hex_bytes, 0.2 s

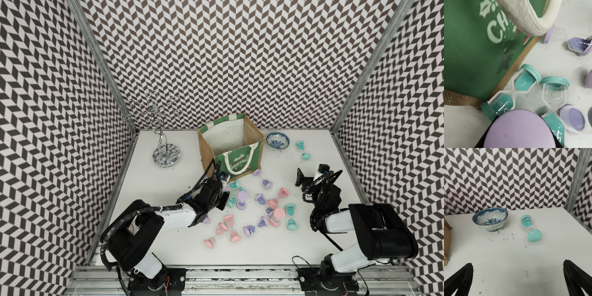R 370 761 490, 4 15 99, 100 3 -5, 92. L -2 824 430, 42 62 66, 84 0 -54, 40. Camera 883, -1 77 63, 100 1 0

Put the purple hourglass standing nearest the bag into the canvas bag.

80080080080080080000080481380080A808806CD0
